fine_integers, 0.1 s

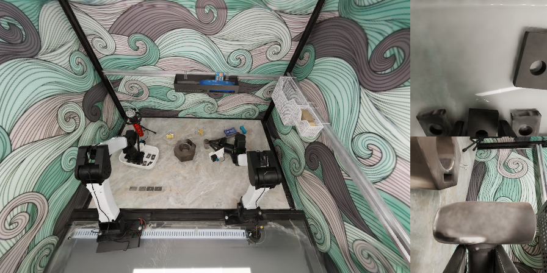R 384 -182 155, 55 81 -19, 16 12 98, 20. L 384 280 15, 6 -2 -100, -32 -95 0, 30. Camera -146 -61 882, 62 -10 -77, -12 -99 3
38422,-18189,15499,7112,20742,17412,2001,38384,28020,1529,30859,-5069,918,3038

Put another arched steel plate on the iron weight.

38400,-18168,15498,7100,20754,17431,0,38384,28020,1529,30857,-5084,918,2775
